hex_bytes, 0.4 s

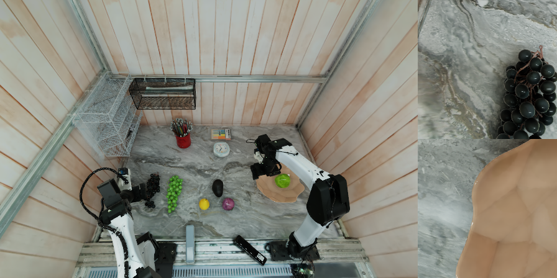R 266 792 399, 1 100 0, 98 -1 20, 82. L -343 759 323, -12 71 70, 98 -1 18, 91. Camera 910, 0 78 63, 100 0 0

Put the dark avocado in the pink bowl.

82F5217F38087FC8921EB800800800800800800040
